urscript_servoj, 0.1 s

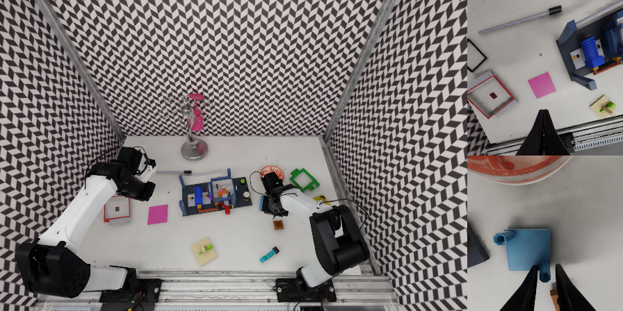R joints 20 90 49 -35 7 31, 291 -224 24, 25 -5 -97, -21 -98 -1, 28. L joints -7 80 73 -68 2 7, 286 266 167, 24 -6 -97, -25 -97 0, 0. Camera -107 -60 880, 63 0 -77, 0 -100 -1
servoj([0.3410, 1.5761, 0.8555, -0.6133, 0.1239, 0.5368]) # right
rq_move(175) # right
servoj([-0.1183, 1.3929, 1.2767, -1.1868, 0.0304, 0.1298]) # left
rq_move(255) # left

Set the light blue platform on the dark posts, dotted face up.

servoj([0.3407, 1.5829, 0.8505, -0.5898, 0.1241, 0.5358]) # right
